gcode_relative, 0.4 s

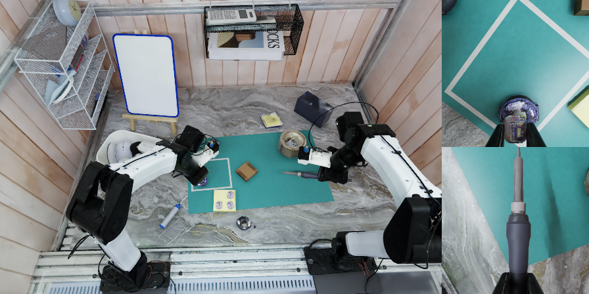R 228 -281 122, 9 22 -97, 93 -38 0, 15. L 302 106 48, 21 -24 -95, -78 -63 -1, 19. Camera -141 43 871, 56 -2 -83, -7 -100 -2

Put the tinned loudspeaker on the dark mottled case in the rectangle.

T1 G91 G1 X0.0 Y0.0 Z0.0 A0.0 B0.0 C0.0 S0.2
T2 G91 G1 X-2.2 Y1.4 Z-11.5 A0.9 B1.5 C-0.3 S8.0
